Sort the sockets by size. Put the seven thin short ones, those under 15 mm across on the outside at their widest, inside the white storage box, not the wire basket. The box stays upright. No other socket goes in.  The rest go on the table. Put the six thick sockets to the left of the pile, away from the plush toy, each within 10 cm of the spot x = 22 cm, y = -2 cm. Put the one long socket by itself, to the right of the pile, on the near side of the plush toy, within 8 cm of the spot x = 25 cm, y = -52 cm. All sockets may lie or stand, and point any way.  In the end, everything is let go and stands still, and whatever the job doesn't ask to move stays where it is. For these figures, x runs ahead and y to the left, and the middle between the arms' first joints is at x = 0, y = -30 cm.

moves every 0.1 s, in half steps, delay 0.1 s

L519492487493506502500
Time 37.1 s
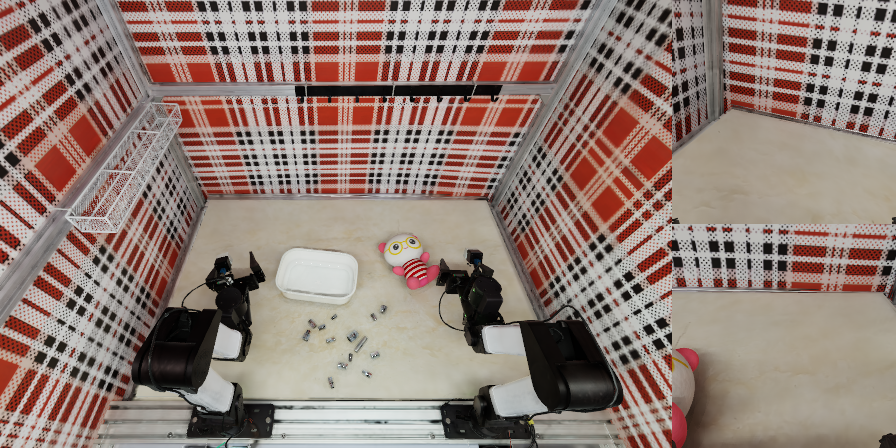C550 R590694375505522597600496495087 L428686371473500596596491527087

L537484474488512505500
L571468450473528511487
L592470434455538520487
L607490422432552529480
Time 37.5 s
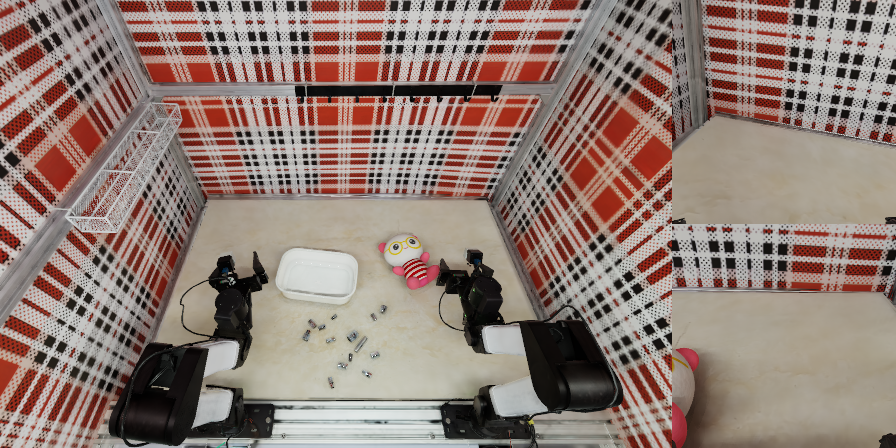C550 R590694375505522597600496495087 L437674365484499599598493516075

L615520422408562538486
L623536415392572545479
L630536398385580550486
L634524377385588550486
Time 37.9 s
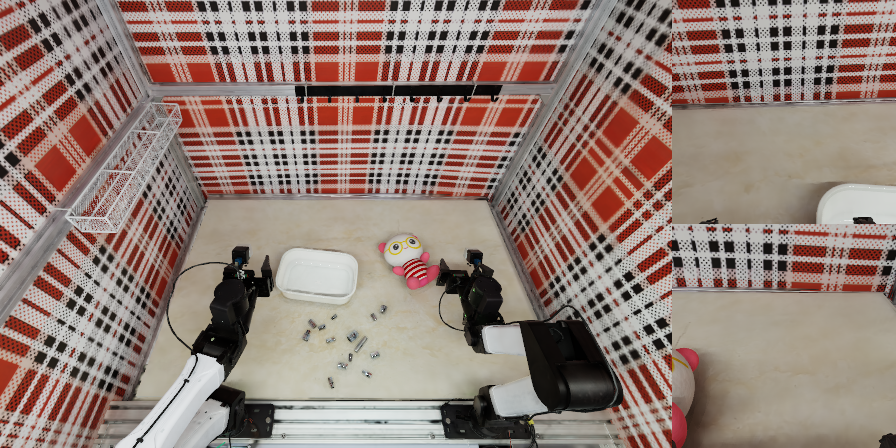C550 R590694375505522597600496495087 L453668359508528596599508490048

L631512365388590550492
L625516357391588549500
L613528355395582548500
L587536362412564543500
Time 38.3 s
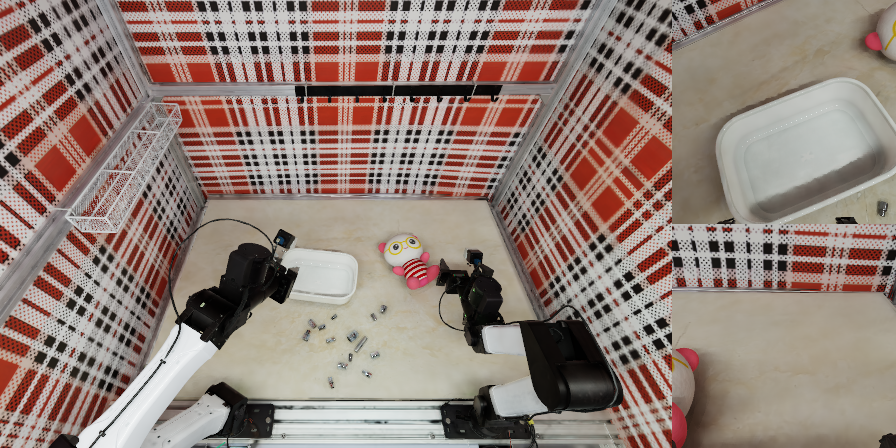C550 R590694375505522597600496495087 L478662345534570563581512442041

L570522373429550535500
L545512399451534524500
L528510427464520515500
L506510453477508509500
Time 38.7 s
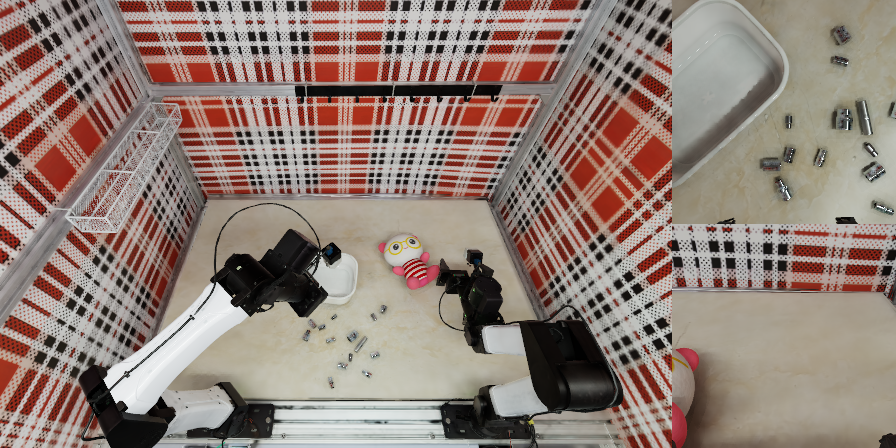C550 R590694375505522597600496495087 L491665331534589532562504422041

L497502472486502504500
L496494483492500501500
L497490487
L501490490
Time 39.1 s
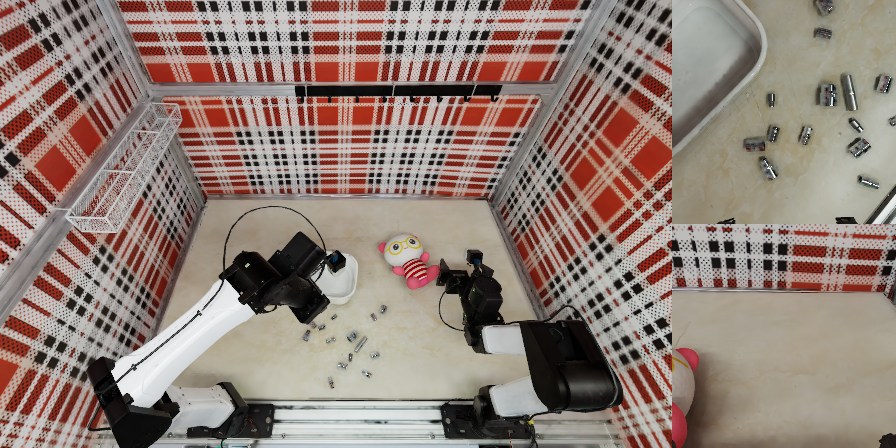C550 R590694375505522597600496495087 L490666328531591527562502421041

L501490490
L501492493
L499496494
hold
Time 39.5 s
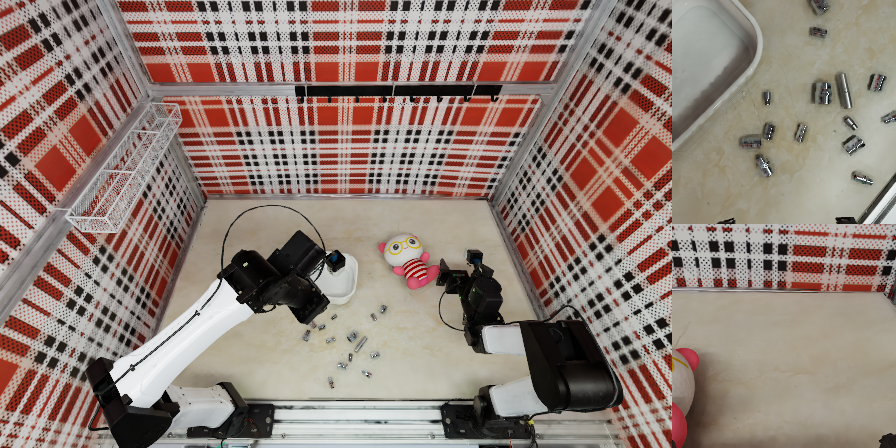C550 R590694375505522597600496495087 L490665327532591526562500422041

hold
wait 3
L504526501497504503500
L508554499495506506500
L517606498486518520495
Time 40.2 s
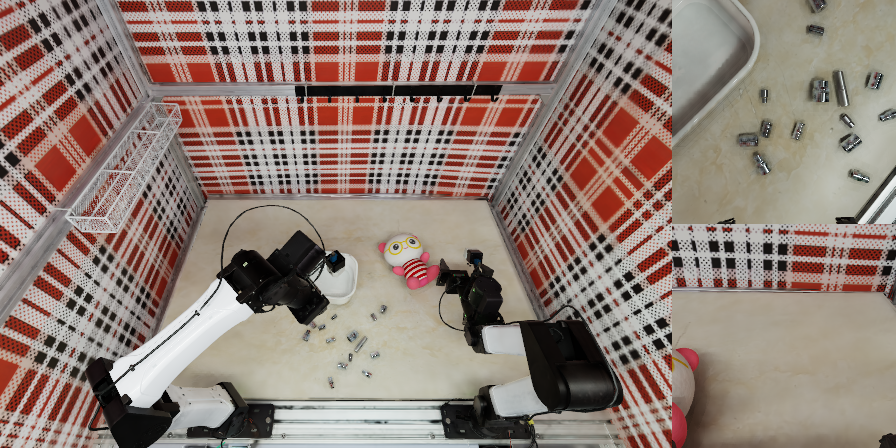C550 R590694375505522597600496495087 L490667327532592524562500421041

L522646495480528530495
L525666498477540540495
L525670498478546542500
L521654500485544537500
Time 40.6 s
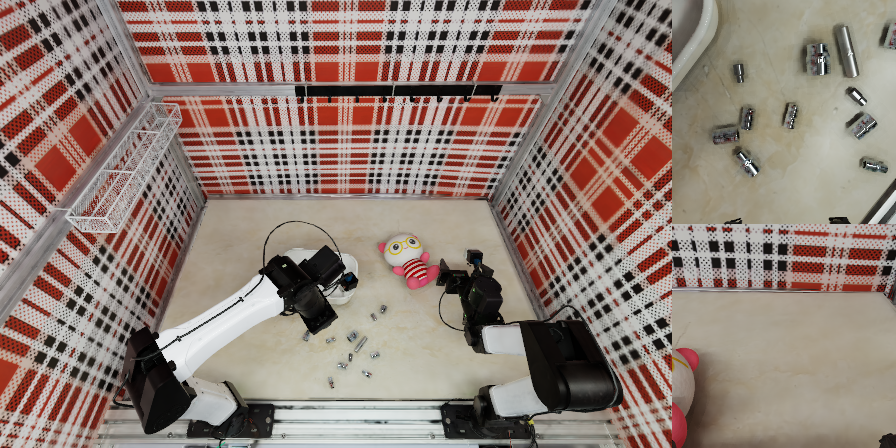C550 R590694375505522597600496495087 L494691326515599506550498413034

L514642499490540534500
L504608501495530525500
L499582504500522518500
L493548505504514511500
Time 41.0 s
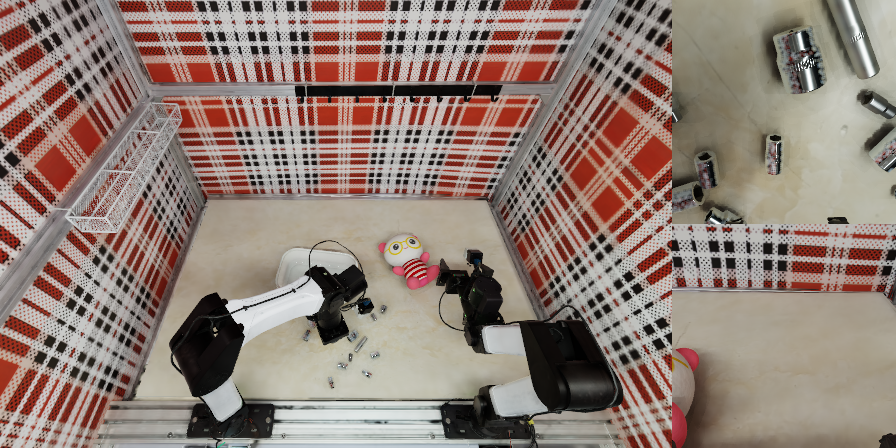C550 R590694375505522597600496495087 L497710325502600497536497407034

L487528503504510508500
L484518500502508507500
L481516497501506508500
L480516496499504510500
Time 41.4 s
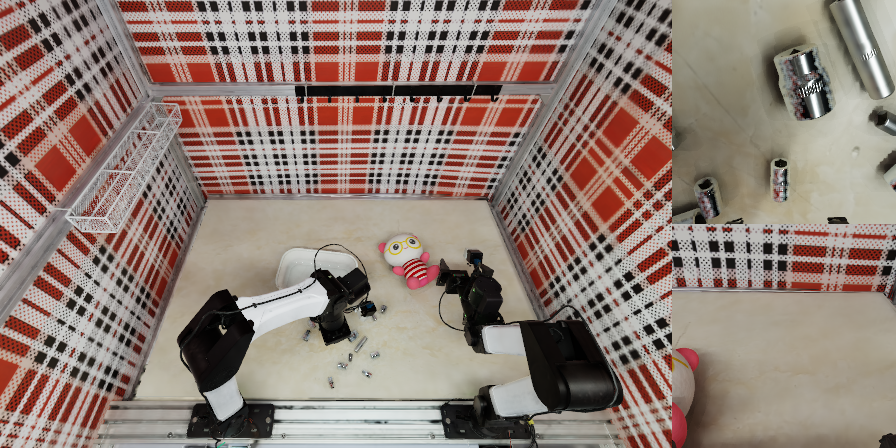C550 R590694375505522597600496495087 L499711326503600499534498406034

L478516495499504510500
L481514495498504509500
L485510496498502506500
L493504499
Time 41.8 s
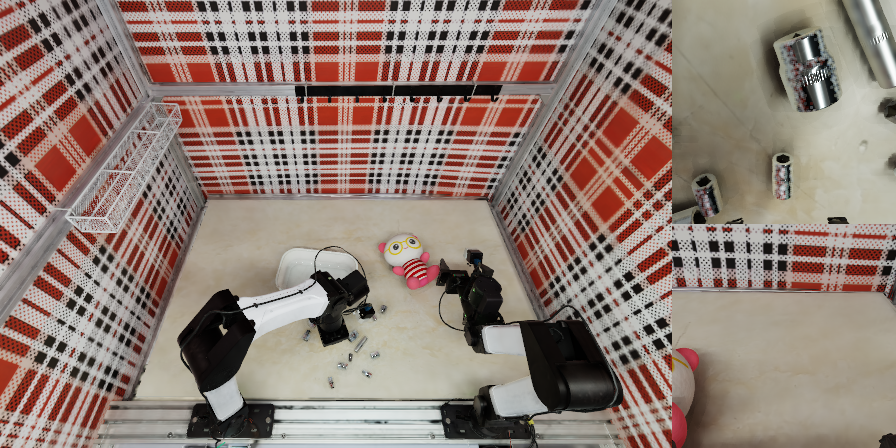C550 R590694375505522597600496495087 L496713325499600499532499405034

L497502497
L497502497
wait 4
L500506500
L500510503
L500516503
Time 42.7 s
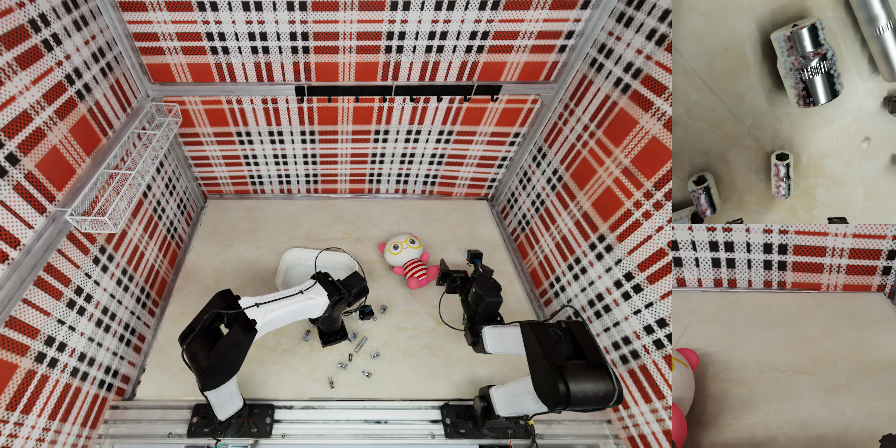C550 R590694375505522597600496495087 L496714325498600498532499405034

L502514507
L505514509
L507514511
L507516511
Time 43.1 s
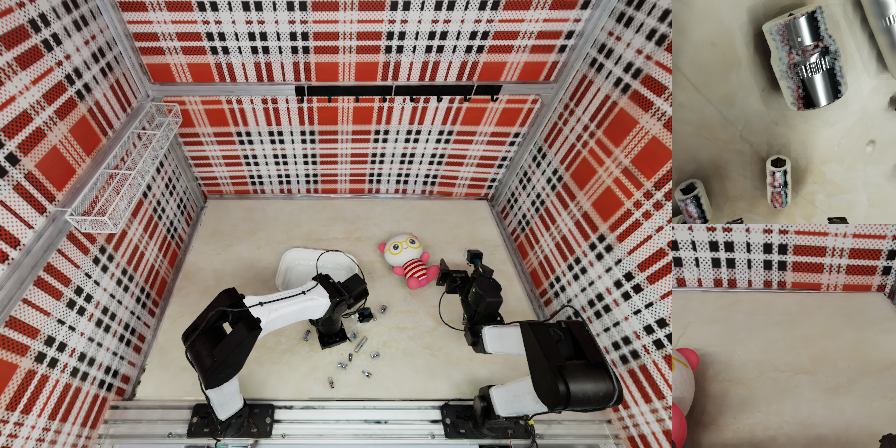C550 R590694375505522597600496495087 L495716325497600497531498405034

L508518509
L507518511
L507514511
L507514511
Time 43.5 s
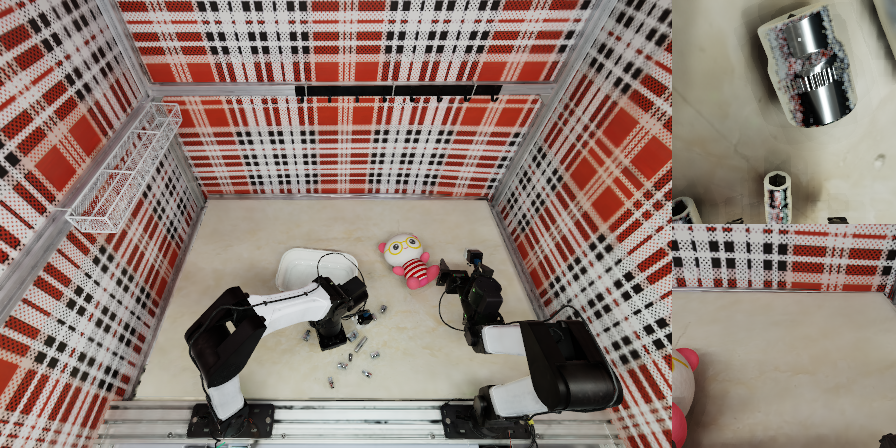C550 R590694375505522597600496495087 L495719324497600497531498405034

L508514512504500495500
L507516511
L507514511
L507514511
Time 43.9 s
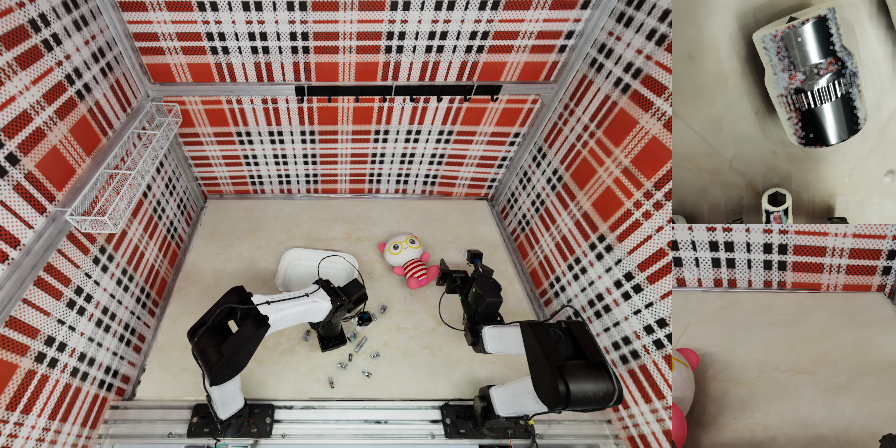C550 R590694375505522597600496495087 L495722324497600497531498405034

L508514512
L507516511
L500500500500500500500
L500500500
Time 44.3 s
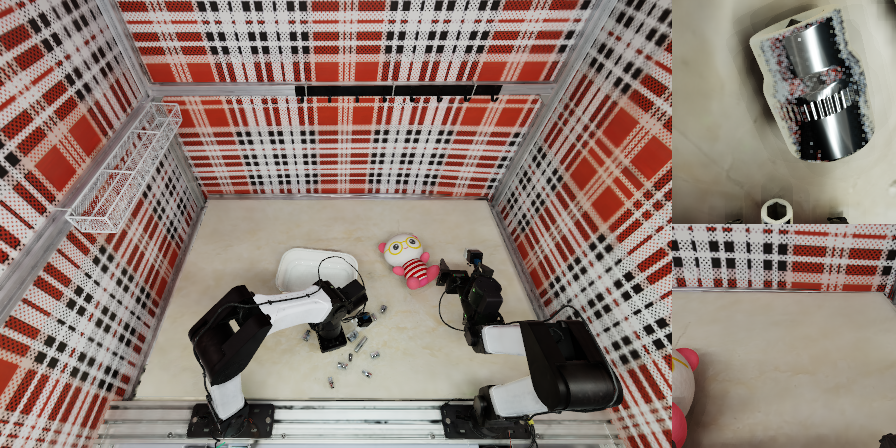C550 R590694375505522597600496495087 L495722325497600498531499405034

L502498501
L502496501
L502494501
L502492501
L502490501
L502492501
L505492507503500497500
L509492511504498495500
L509492511
L509492511
L509492511
L509492511
L509492511
L509492511
L509492511
L508492509
L505494507
L500496503
hold
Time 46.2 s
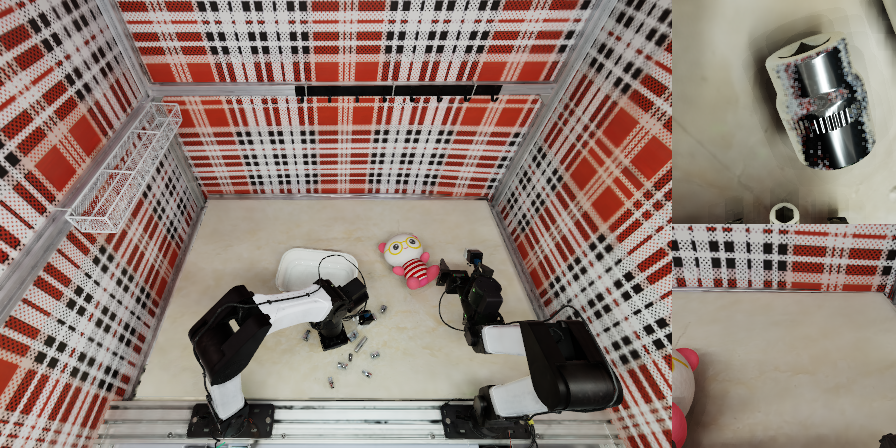C550 R590694375505522597600496495087 L496722326498600499531499405034

hold
hold
L500498500500500500467
L500498500500500500467
L500498500500500500487
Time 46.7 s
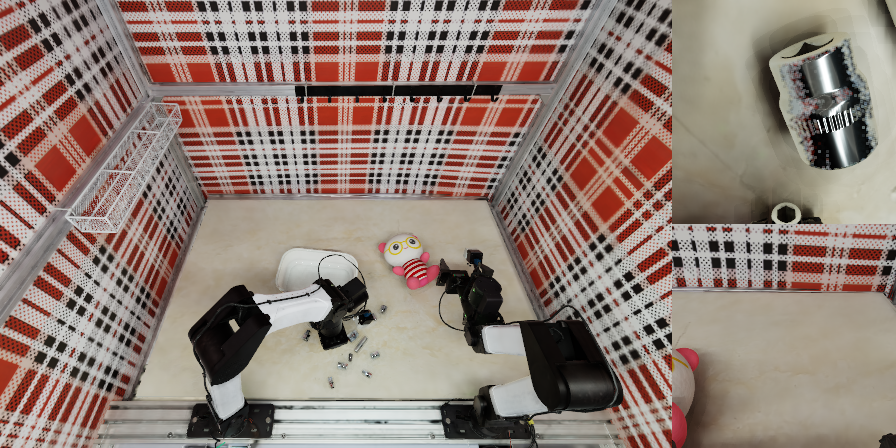C550 R590694375505522597600496495087 L496722326498600499531499405011

L500498500500500500491
L500498500500500500491
L500498500500500500491
L500474500
L500450500
L493414518501490496491
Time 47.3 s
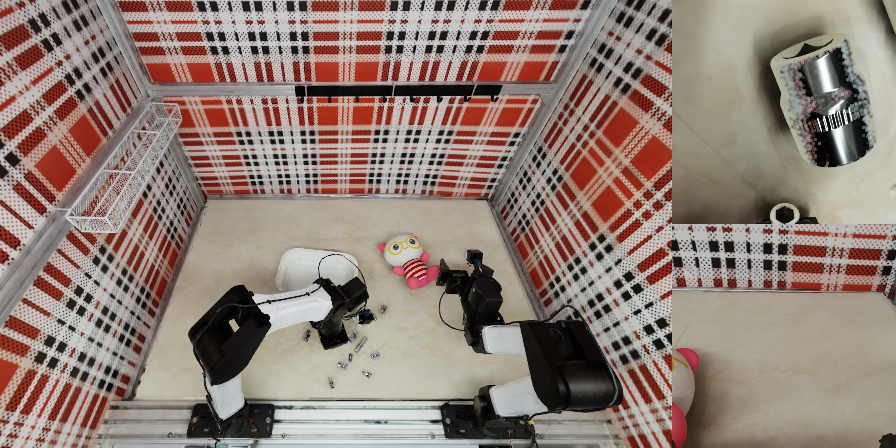C550 R590694375505522597600496495087 L497719326499600499531499405011

L483388533502480491491
L467390564502466488491
L456404583502456488491
L452436598502450486491
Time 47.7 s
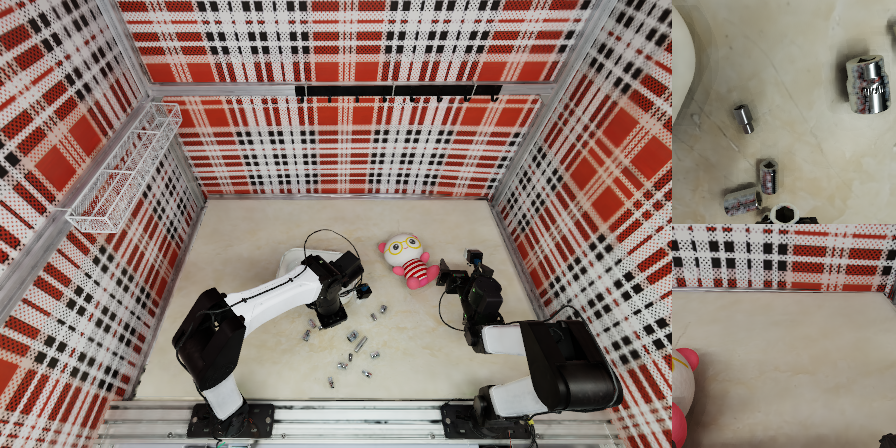C550 R590694375505522597600496495087 L494700339507600507546503411011

L455460606501446483491
L465494614503444481491
L473520623505442481491
L484562619508444481491
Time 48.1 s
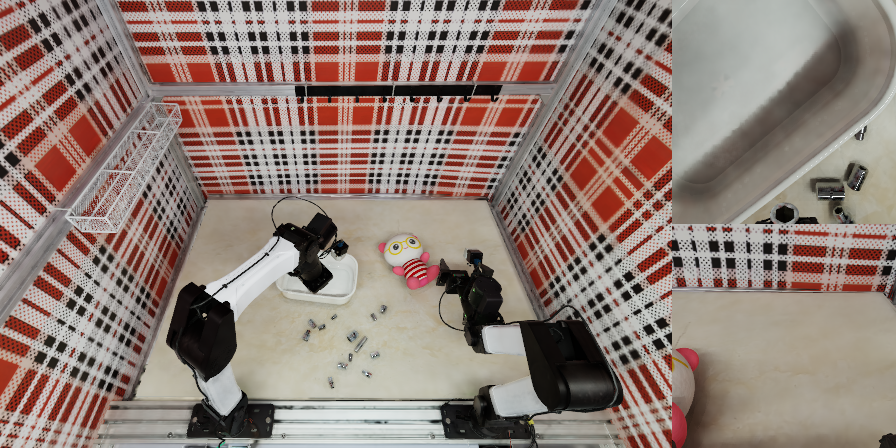C550 R590694375505522597600496495087 L485694359511598515571503430011

L495584621514446480491
L507604600515454482491
L514620577514462486491
L516610553511474491491
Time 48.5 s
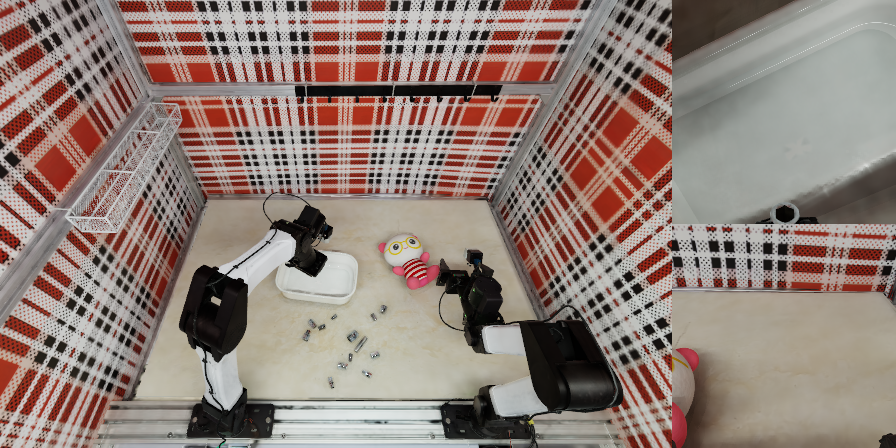C550 R590694375505522597600496495087 L483707373513596523587500450011

L518590541509482492491
L516554531509490495491
L510534522505494497491
L507526511
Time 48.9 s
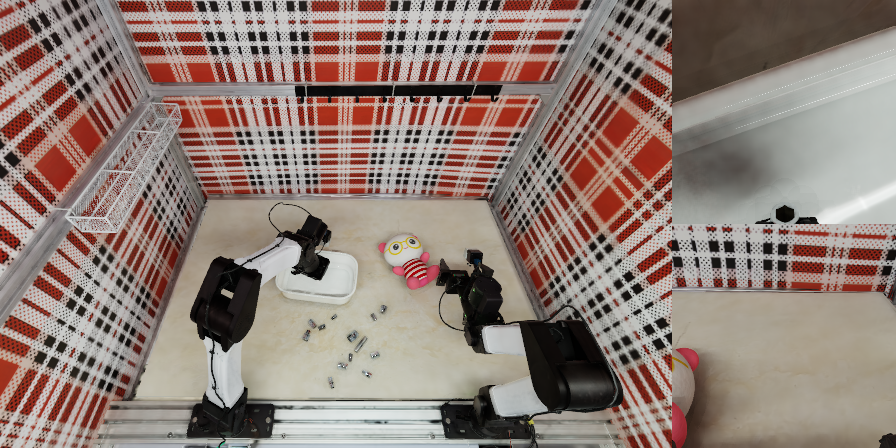C550 R590694375505522597600496495087 L485715378515595528590499456011

L505528504
L502528501
L503528500
L501526498
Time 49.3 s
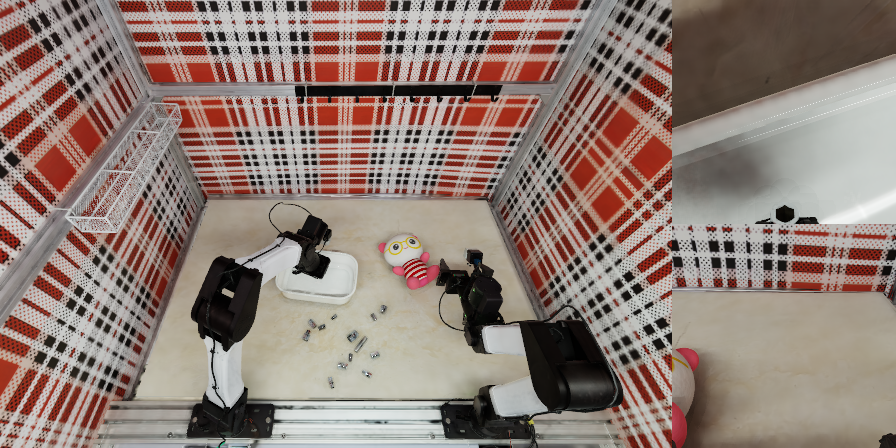C550 R590694375505522597600496495087 L485716379515595529590499456011

L501518496
L499510494
L501504496
hold
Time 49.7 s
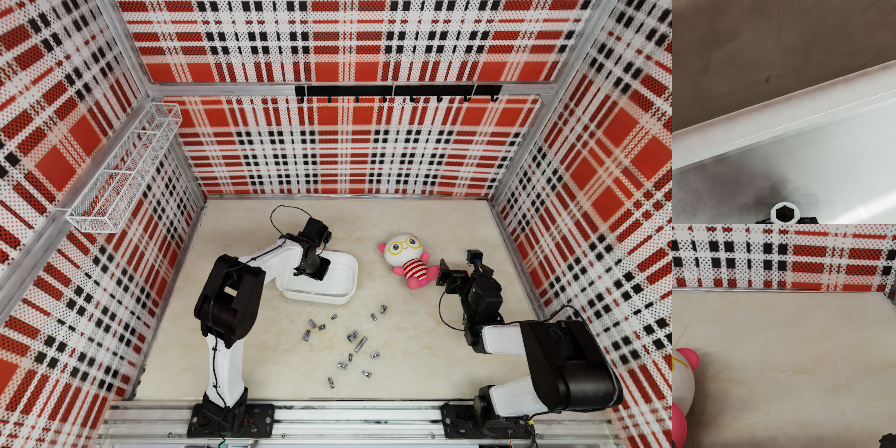C550 R590694375505522597600496495087 L485718378514595528590499457011

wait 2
L498500499500500500515
L498500499500500500515
L500500500500500500512
hold
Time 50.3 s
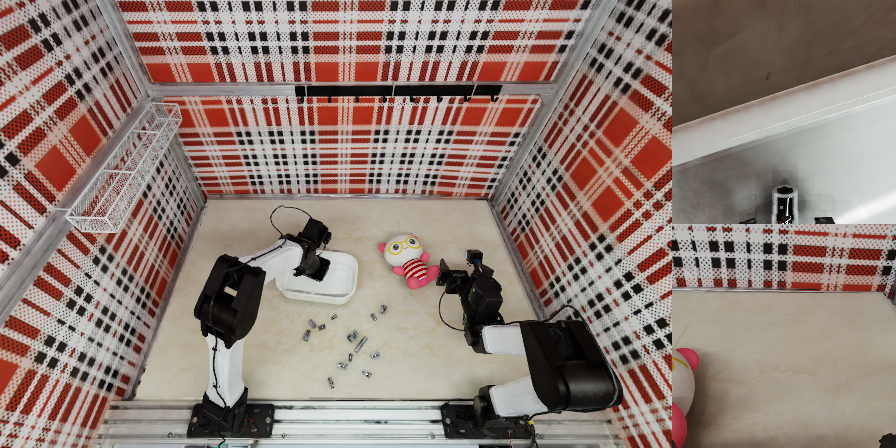C550 R590694375505522597600496495087 L485719378514595528590499457024

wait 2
L496474492
L494450485
L500408463499518502500
L505366447497534503500
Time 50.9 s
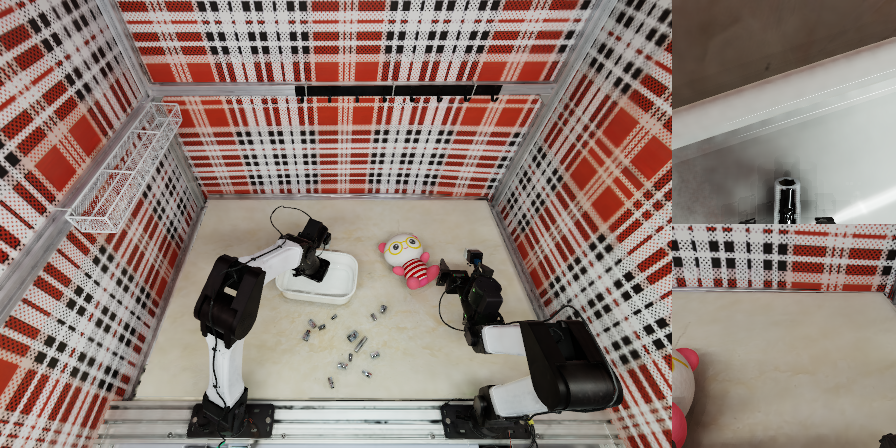C550 R590694375505522597600496495087 L484717376513596525590499457024

L529358415495560503500
L549376385493578505500
L565428348484596510500
L569464333479606516500
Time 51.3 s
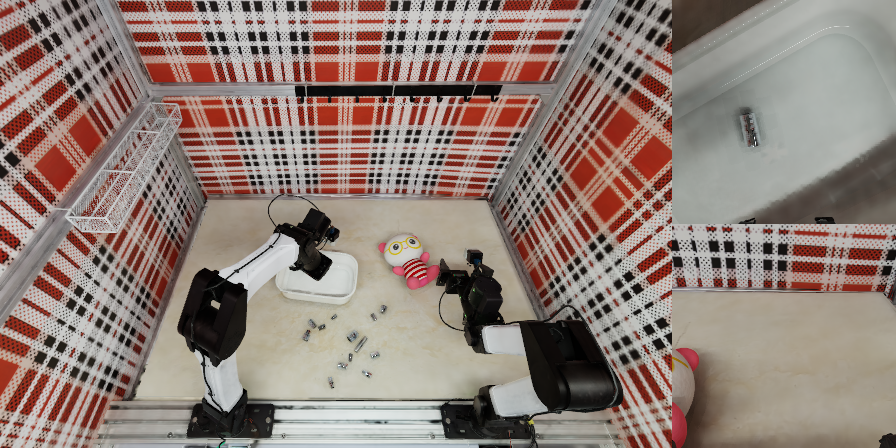C550 R590694375505522597600496495087 L490699364517596521573502431024

L568490335482612519505
L565500338483616520505
L561506343489616519500
L559514346492614519500
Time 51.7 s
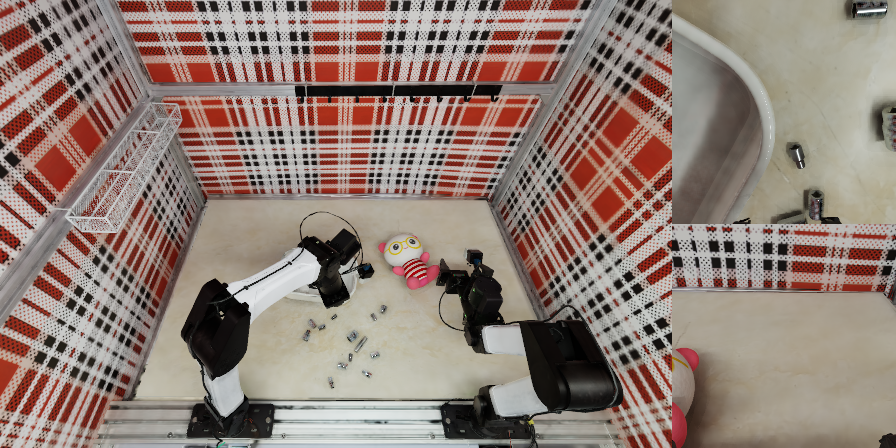C550 R590694375505522597600496495087 L504700340512599504523501403028

L555524350496606520500
L554532357499600520500
L549538376502584520500
L542546394500568518500
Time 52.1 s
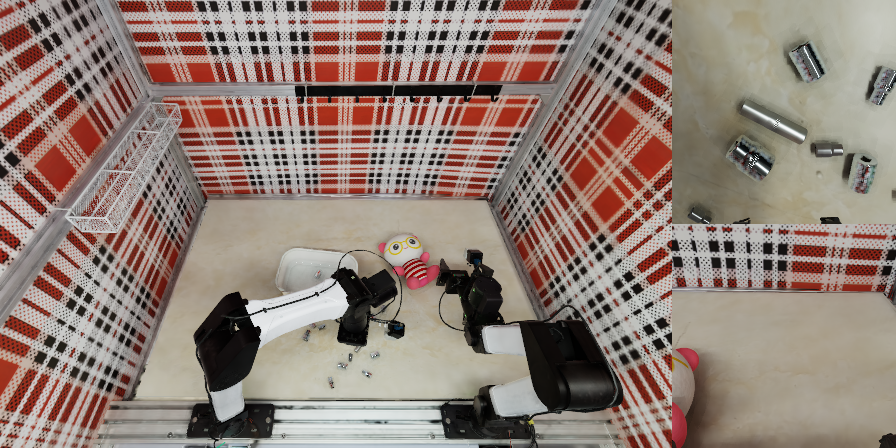C550 R590694375505522597600496495087 L516704316505600500470501405028

L527540424501546514500
L519528446502532510500
L508514475501518506500
L499506489499510504500
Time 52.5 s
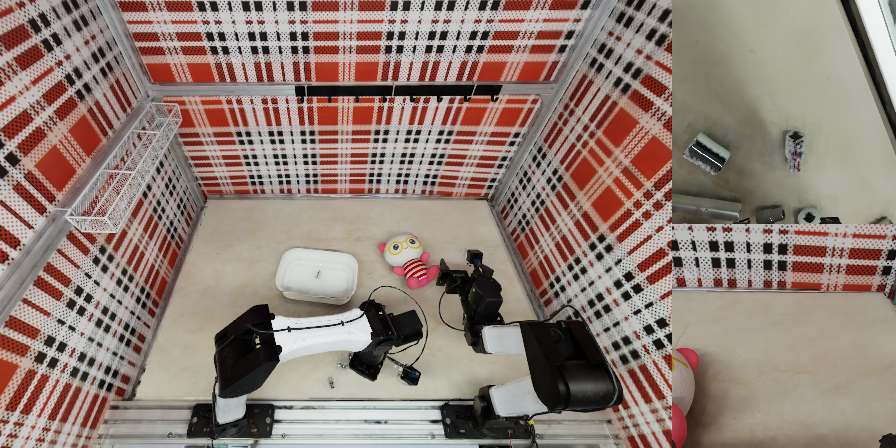C550 R590694375505522597600496495087 L521709305500600501451501413028

L495504496499506504500
L495500496497504503500
L494500495497504503500
L494500495497504503500
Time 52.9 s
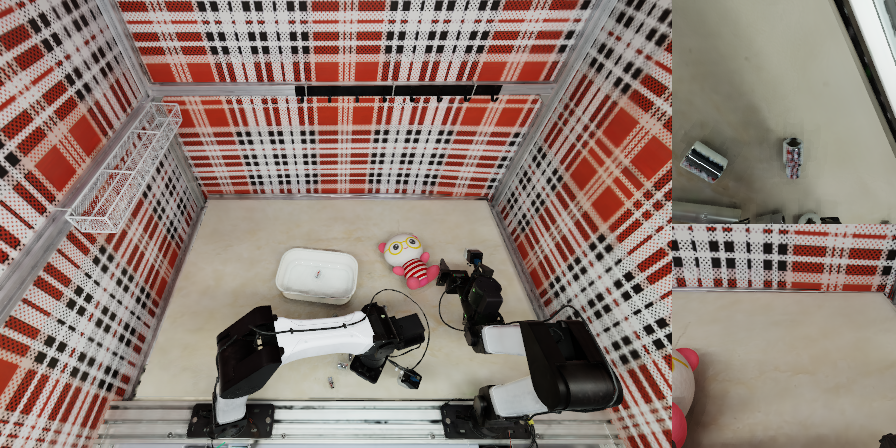C550 R590694375505522597600496495087 L521710305499600501451501413028

L494500495497504503500
L494500495
L495500496
L495500496
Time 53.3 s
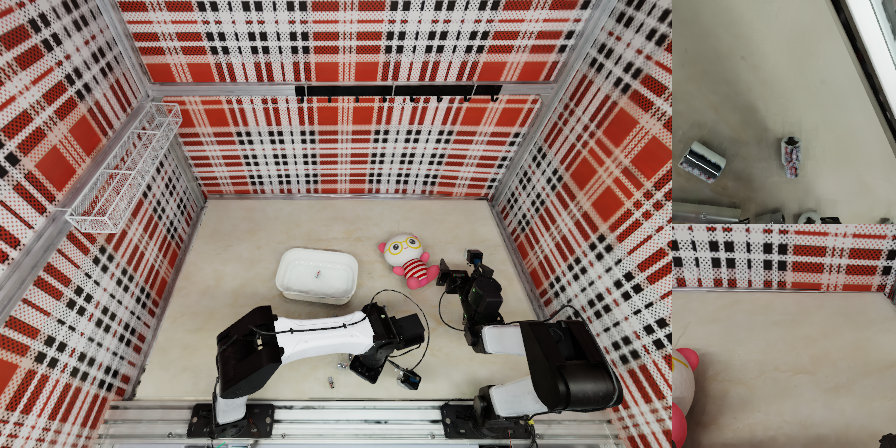C550 R590694375505522597600496495087 L520710305498600501449500414028

hold
hold
hold
hold
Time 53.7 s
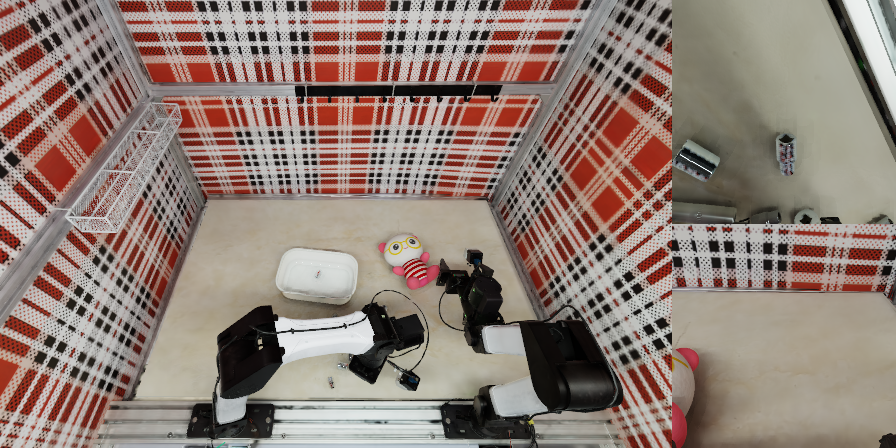C550 R590694375505522597600496495087 L520710305498600500449499414028

hold
L505518497498496499500
L509534495
L511544493498492499500
L507540495500492500500
L507534495500492497500
L508528496501494496500
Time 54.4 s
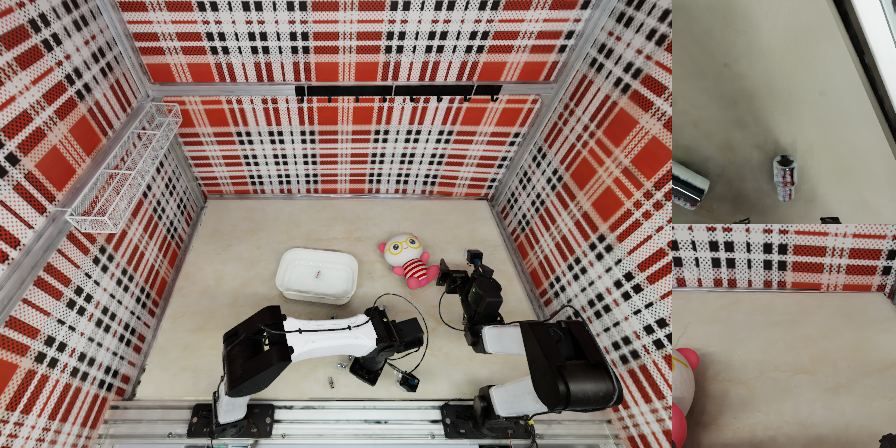C550 R590694375505522597600496495087 L520715305497600500450498413028

L505530497
L504530498
L504528498
L504522498
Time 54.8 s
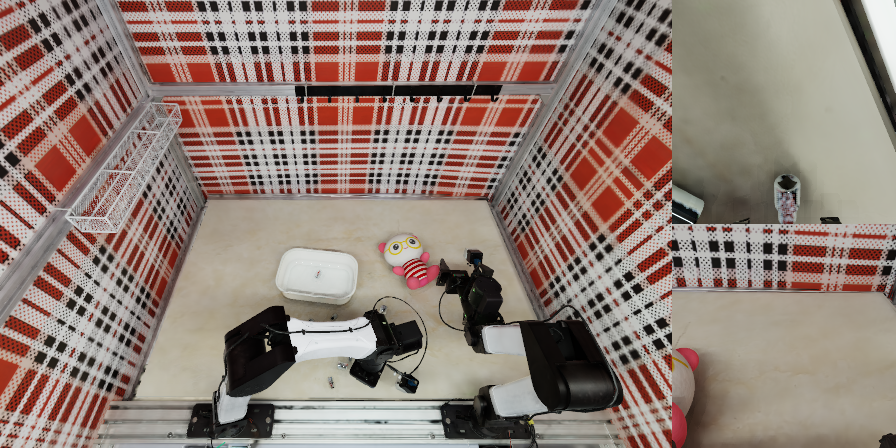C550 R590694375505522597600496495087 L520718305498600500451499413028

L504522498
L503524497
L501522498
L500516497
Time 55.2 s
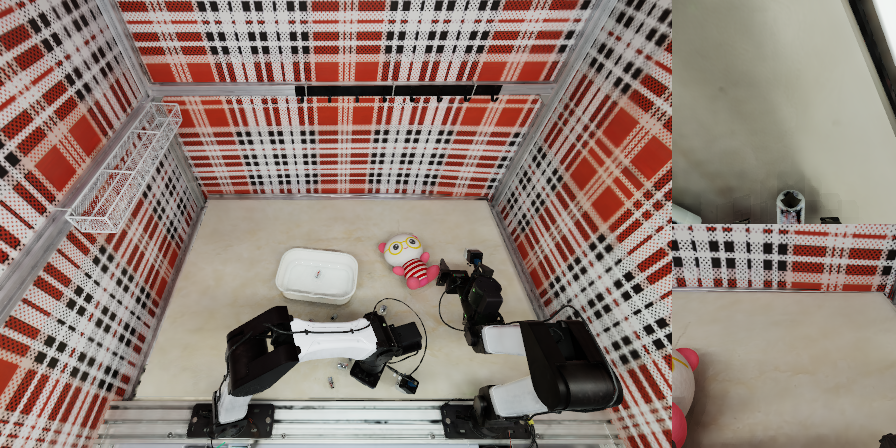C550 R590694375505522597600496495087 L521720305498600500451499413028

L501510498
L500508497
L500508497
L500508497
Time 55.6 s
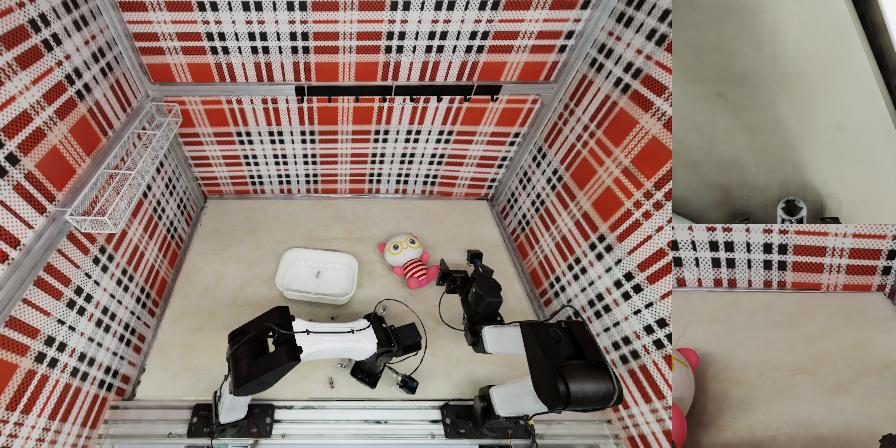C550 R590694375505522597600496495087 L521721305498600500451499413028

L500508497
L500506497
L500504497
hold
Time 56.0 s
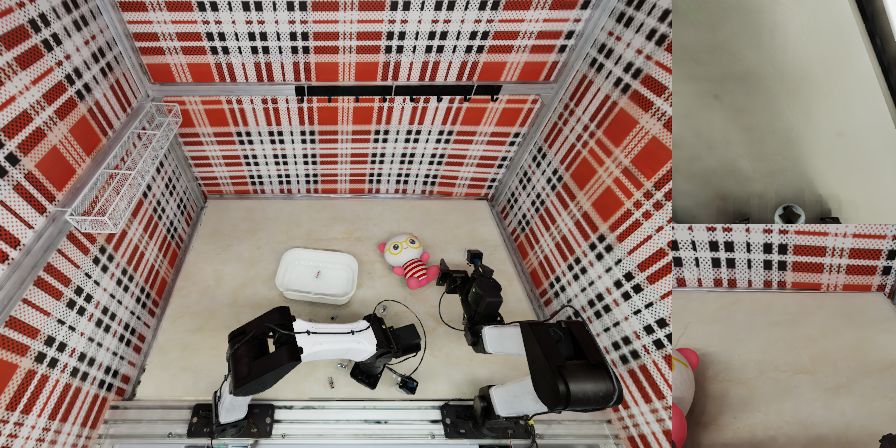C550 R590694375505522597600496495087 L521722304499600500452499412028

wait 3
L500502500
L500506500
L500504500499502502472
L500502500500502500472
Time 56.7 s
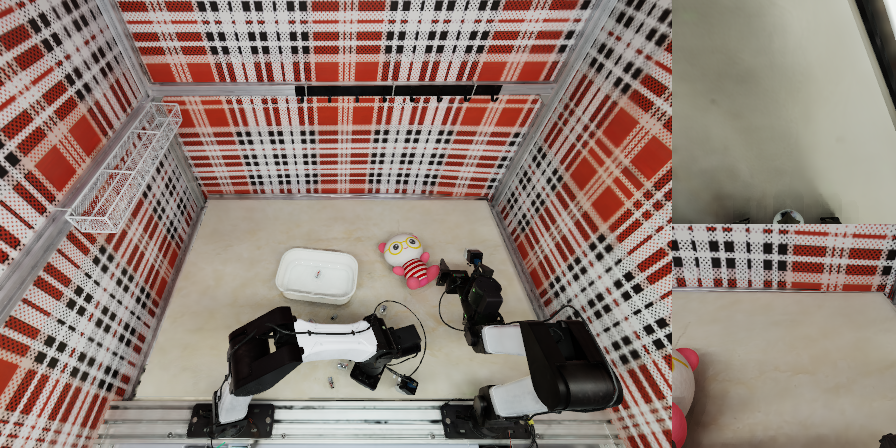C550 R590694375505522597600496495087 L521722304498600500452499412011

L500500500500502500490
L502500501500502500491
L500500500500502500491
L502498501500502500491
L499474502
L500450503
L490430521500492500491
L487416541499484494491
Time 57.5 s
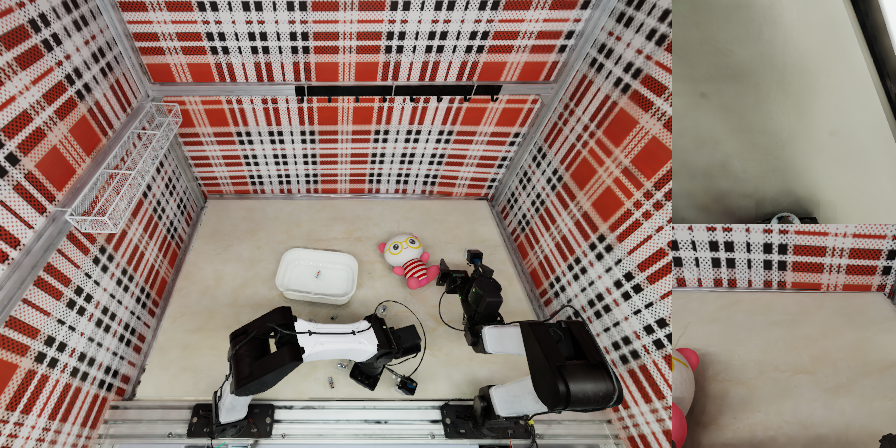C550 R590694375505522597600496495087 L520720304496600499453497412011

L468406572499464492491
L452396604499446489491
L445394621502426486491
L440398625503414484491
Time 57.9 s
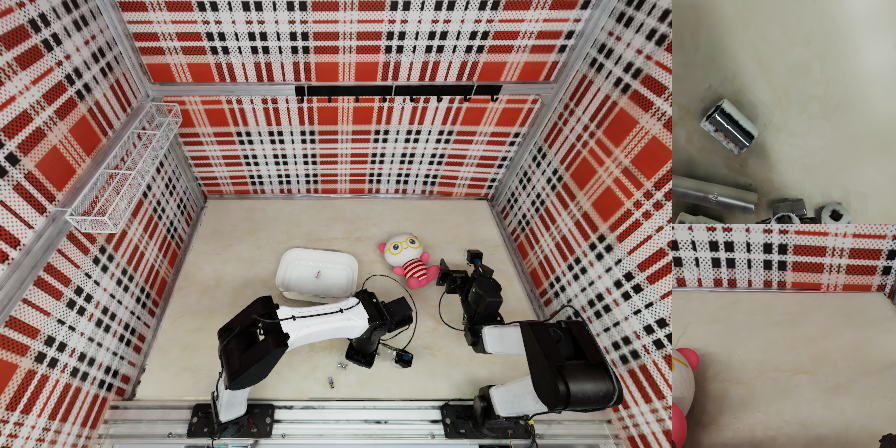C550 R590694375505522597600496495087 L515710319500600498474498403011

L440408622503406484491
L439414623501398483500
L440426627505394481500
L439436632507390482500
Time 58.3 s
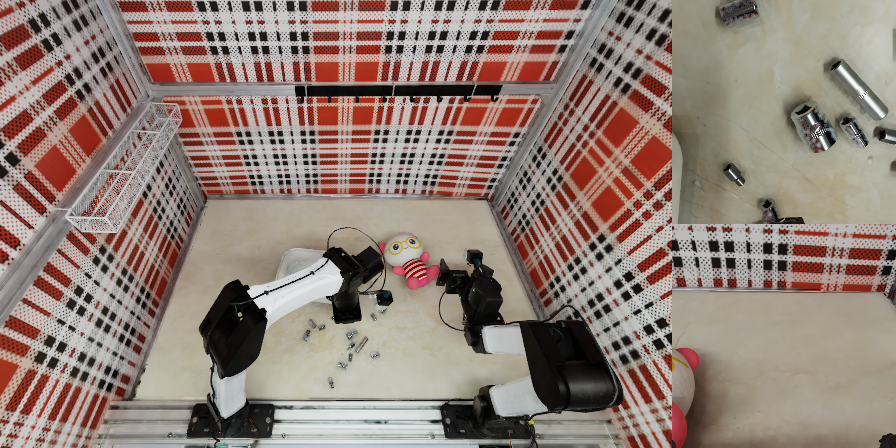C550 R590694375505522597600496495087 L505700340507600501524499403000

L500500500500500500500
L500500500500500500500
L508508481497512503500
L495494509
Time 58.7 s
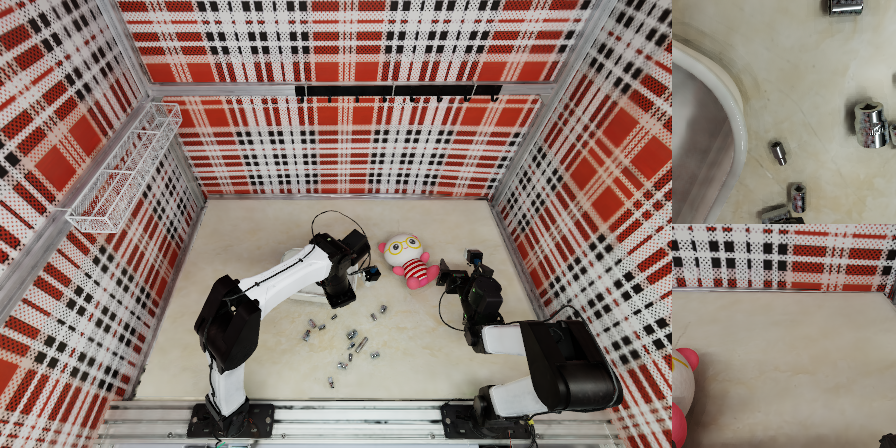C550 R590694375505522597600496495087 L504699342508600501535498406000

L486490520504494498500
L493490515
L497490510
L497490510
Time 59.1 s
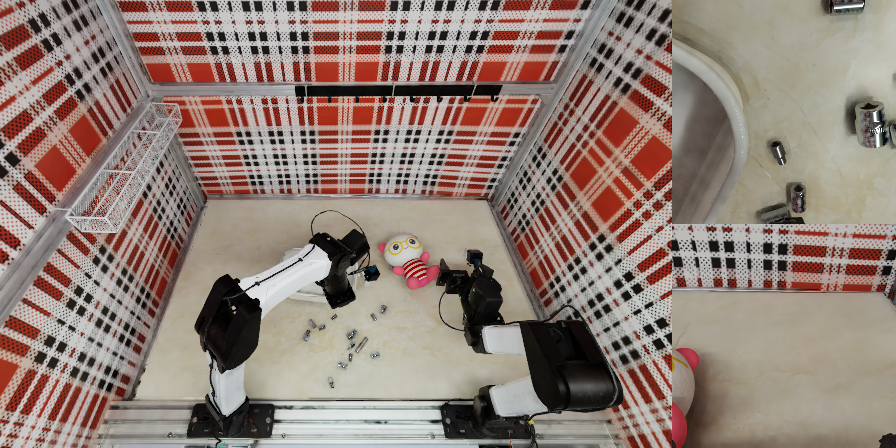C550 R590694375505522597600496495087 L502699344508600501537498407000

L505498491496480499521
L513508469490464499521
L524524447477440496537
L528540429465420495523
L527546437468426494512
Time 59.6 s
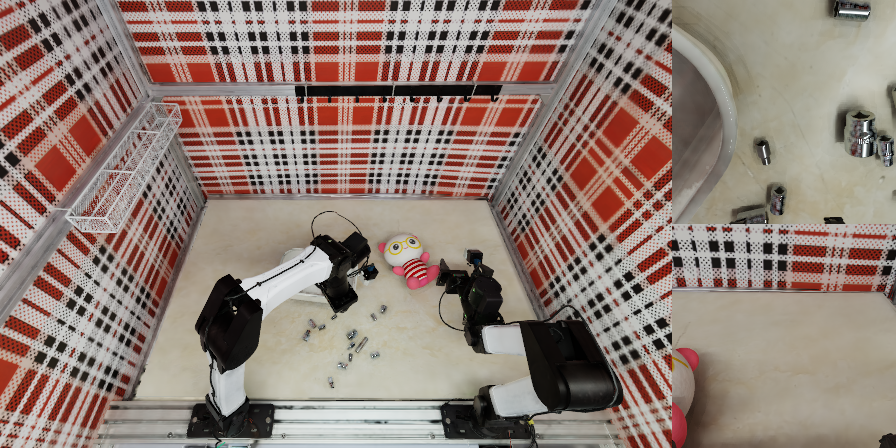C550 R590694375505522597600496495087 L504702339509599495557491418042

L523544457475436492500
L519528477485458493500
L516514490492476494500
L514504496498488496500
